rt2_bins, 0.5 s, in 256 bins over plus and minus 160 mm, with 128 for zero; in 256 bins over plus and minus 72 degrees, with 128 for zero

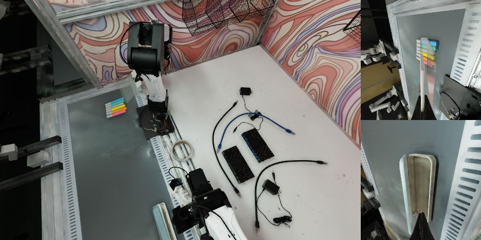R -97 -126 54, -62 -1 -78, 78 -1 -62, 0. L -49 449 132, -79 -4 -61, 61 0 -79, 1. Camera -62 -102 710, 18 44 -88, 92 -38 0

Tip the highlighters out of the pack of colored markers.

0 128 128 128 128 128 128 255 128 128 128 128 128 128 255
